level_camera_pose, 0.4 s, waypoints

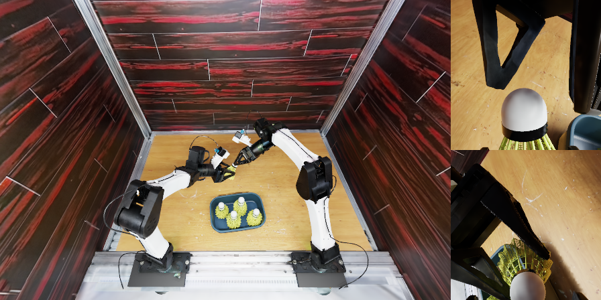R 47 689 491, -77 59 -24, 32 68 66, 62. L 8 722 466, 88 40 24, 37 -29 -88, 48. Camera 884, -2 77 63, 100 2 0
R512672373423559476532568566062 L502680367588540524537471412048

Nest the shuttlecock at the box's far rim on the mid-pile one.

R508675371421557476531569565045 L502680367588541524537471412042
